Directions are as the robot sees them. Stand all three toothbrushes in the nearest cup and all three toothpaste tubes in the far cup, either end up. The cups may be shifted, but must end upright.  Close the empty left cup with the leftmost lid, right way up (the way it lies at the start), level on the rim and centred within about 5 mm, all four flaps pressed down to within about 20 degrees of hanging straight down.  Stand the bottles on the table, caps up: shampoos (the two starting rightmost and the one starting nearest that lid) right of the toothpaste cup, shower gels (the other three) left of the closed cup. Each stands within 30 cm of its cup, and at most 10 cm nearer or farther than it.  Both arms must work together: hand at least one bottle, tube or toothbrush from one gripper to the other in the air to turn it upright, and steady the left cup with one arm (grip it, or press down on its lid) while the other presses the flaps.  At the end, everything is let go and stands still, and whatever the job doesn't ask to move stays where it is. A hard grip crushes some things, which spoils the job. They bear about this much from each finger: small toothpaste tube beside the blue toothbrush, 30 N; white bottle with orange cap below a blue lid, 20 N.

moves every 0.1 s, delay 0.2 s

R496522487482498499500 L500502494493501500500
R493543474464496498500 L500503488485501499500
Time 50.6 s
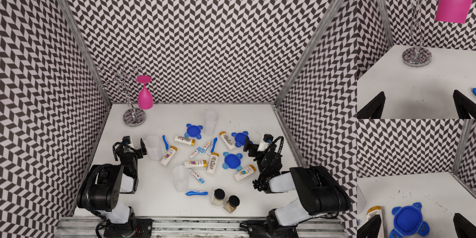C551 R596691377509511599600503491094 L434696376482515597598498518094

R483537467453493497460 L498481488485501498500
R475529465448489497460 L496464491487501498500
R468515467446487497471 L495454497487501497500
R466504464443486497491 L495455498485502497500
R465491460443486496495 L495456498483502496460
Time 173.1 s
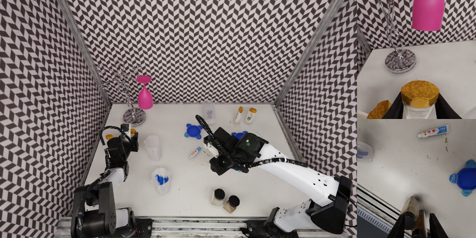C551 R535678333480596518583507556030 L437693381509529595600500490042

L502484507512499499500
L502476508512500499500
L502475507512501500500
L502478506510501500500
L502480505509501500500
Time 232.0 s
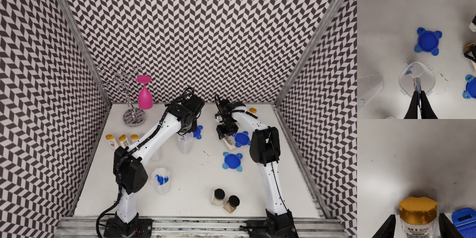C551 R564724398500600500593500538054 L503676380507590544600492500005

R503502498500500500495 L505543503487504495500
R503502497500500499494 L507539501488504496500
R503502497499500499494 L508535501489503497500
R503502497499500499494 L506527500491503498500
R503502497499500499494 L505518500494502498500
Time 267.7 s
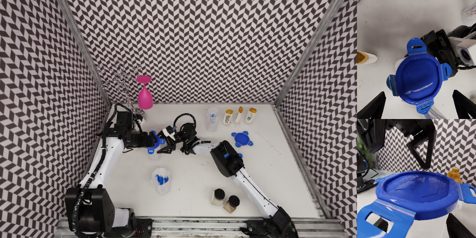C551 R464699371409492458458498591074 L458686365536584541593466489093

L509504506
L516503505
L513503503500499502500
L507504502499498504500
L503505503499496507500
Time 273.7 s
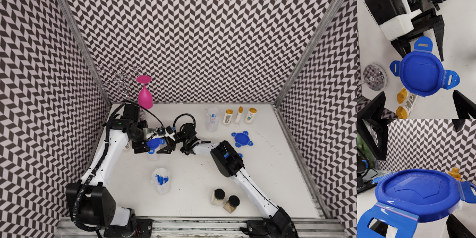C551 R463699371409492459459498591074 L460678366522590537515534407093

hold
hold
hold
hold
L499504492494502500460
R500498501 L499507484488504500460
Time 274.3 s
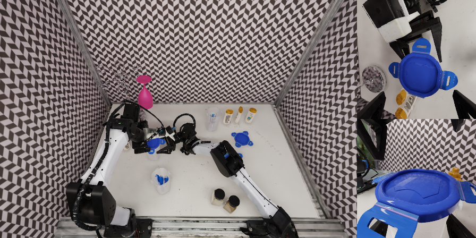C551 R463699371409492459459498591074 L460678366523590536515533407093

R500499500 L499508485481506500460
L499508488477508499462
L499506497477508498471
L498506501478508497489
L499508506484506497500
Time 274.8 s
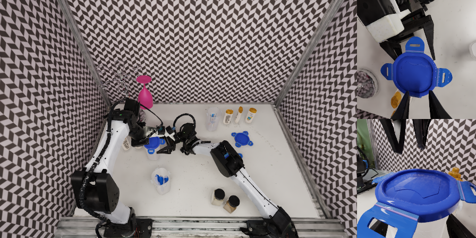C551 R463699371409492458459498591074 L459679366525595517510515402017

L499510510490505497500
L500514502493503498500
L501515496495502498500
L501514492496501499500
L501516491496501499500
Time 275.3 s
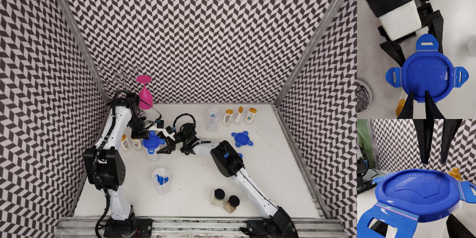C551 R463699371409492458459498591074 L458683372528596506505505400016

L500514492496501499500
L499511494
L499510494
L500511494
L500512493
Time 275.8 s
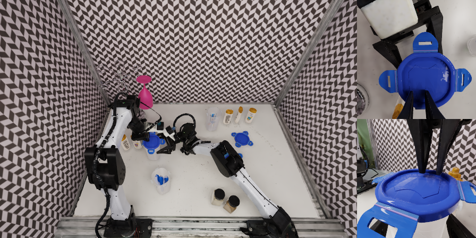C551 R463699371409492458459498591074 L458686372528596504505503400016

L500513493
L499513491496501500500
L499514490496501501500
L499514490496501501500
L499514490495501501500
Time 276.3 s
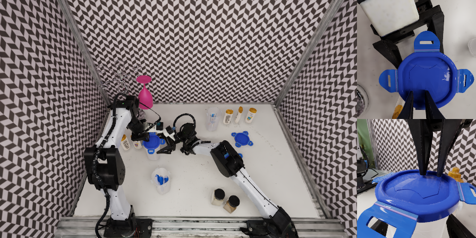C551 R463699371409492459459498591074 L458686372530595505505503400016

L499513490495501502500
L499513490495501502500
L499513490495501502500
L499513490495501502500
L499513491495501502500
L499513491495501502500
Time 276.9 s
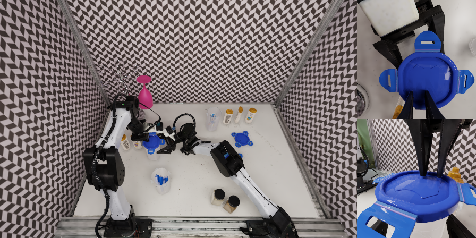C551 R463699371409492459459498591074 L458686372530595506505504400016

L499513491495501502500
L499512491495501502500
L499510487493500502500
L498508483491501502500
L498501483491501502500
L498493484491500502500
L499481494499500502500
L499468509510500502500
L502464511519500503540
L504462507525499504540
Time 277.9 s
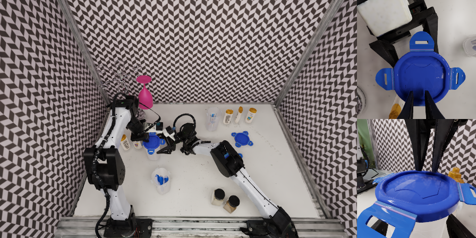C551 R463699371409492458458498591074 L458683371530595504505503400016

L506465498528499504540
L509471493527499504539
L508489491519499503530
L507504492512499502511
L503513496506498502500
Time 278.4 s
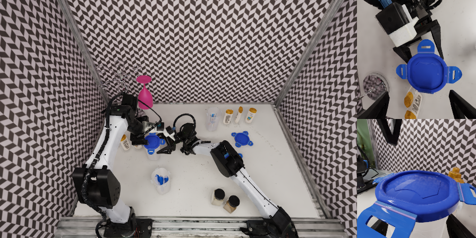C551 R463699371409492458458498591074 L461673368528591530502530405093

L501513498503498502500
L500504502503498502500
L500498502504498501500
L500495501504498501500
L500496500503498501500
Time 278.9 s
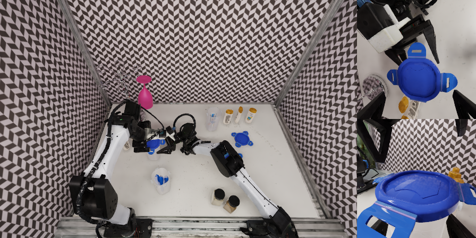C551 R463699371409492458458498591074 L462679366527591530502531405093

L500495500503498501500
L500495500503498501500
L499496499503498501500
L499497500
hold
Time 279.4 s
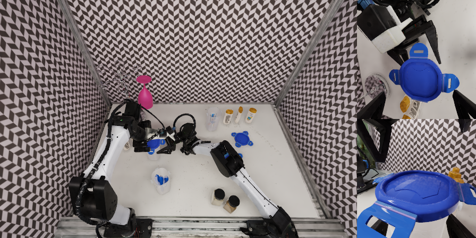C551 R463699371409492458458498591074 L462678366526591533502533406093

hold
hold
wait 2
L501502503501500499500
L502503506503500499500
R500500500 L502511506
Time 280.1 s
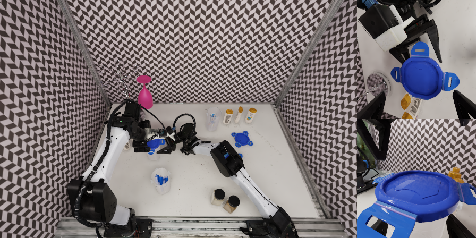C551 R463699371409492458458498591074 L462678366525591534503534406093

L503517505
L502522502
L501522502501500500500
L500516502500500500500
L500510502
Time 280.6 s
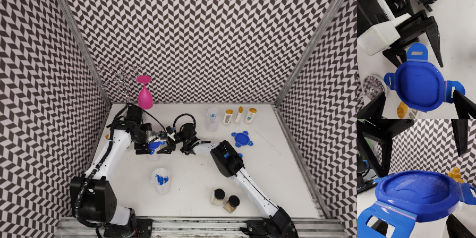C551 R463699371409492458458498591074 L462686367525591534503534406093

L500505508
L500505511499501500500
L499504513
L499502514
L500500511
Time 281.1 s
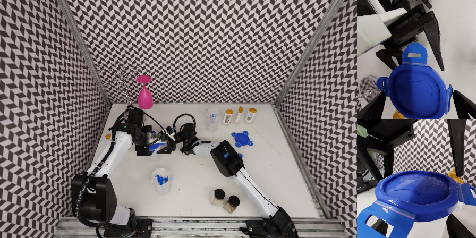C551 R463699371409492458458498591074 L462688368525591533503533406093

L501500509
L500499507
L500498507
L500498506
L500498506
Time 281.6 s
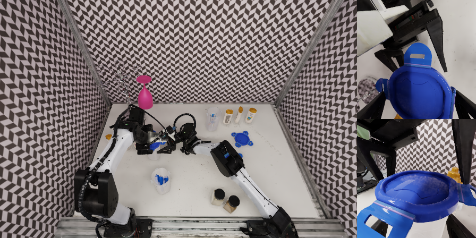C551 R464699371409492459459498591074 L462689369525591532503533406093

L500498505
L500498503
L500498502
L500498502
L499498502
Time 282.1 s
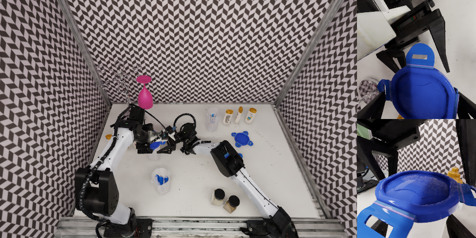C551 R464699371409492459459498591074 L463689370525591532502533406093

L499498502
L499498502
L500498502
L500499501
L500499501
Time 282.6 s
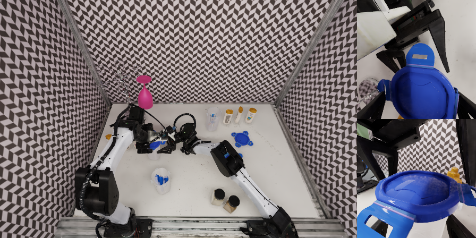C551 R464699371409492459459498591074 L462689370526591532502533405093

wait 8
R501500500 L500502495496500500500
R500500500 L499505489491500500500
L499507488486501500500
R500501500 L500509488481501500500
L500511490479502499500
L500511491478502499500
L500509496483501499500
R499501497 L499507501488501499500
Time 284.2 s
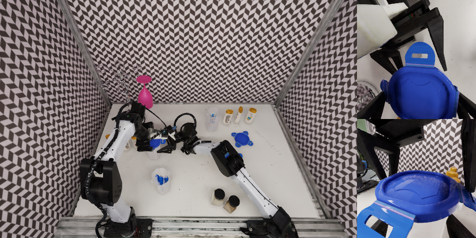C551 R464699372409492460460499592074 L462690371526595518502518402093

R499501496 L499505498493501499488
R499501496 L499503496495500499488
R499501495 L500503495497500500492
R499501495 L500503494497500500492
R499501495 L499504493496500500492
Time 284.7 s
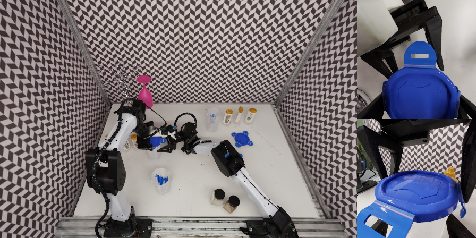C551 R464699373408492461461499592074 L463691372526596510501510400090

R499501495 L499504491495500500490
R499501495 L499504486491500500514
R499501496 L499504481487500500505
R499501496 L499504486485500500500
L500504493485500499500
R500501502 L500504498489500499488
R500501502 L501502500494500499488
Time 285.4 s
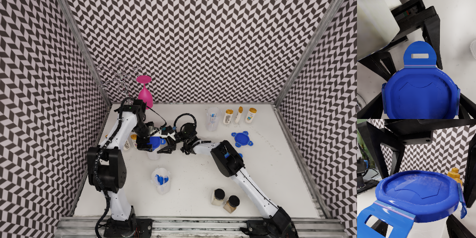C551 R464699371409492459459498591074 L462691370525597501501500400093

L501501500497500498491
L501501500497500498493
L501501500497500498493
L501501499497499498493
L502501499498499498514
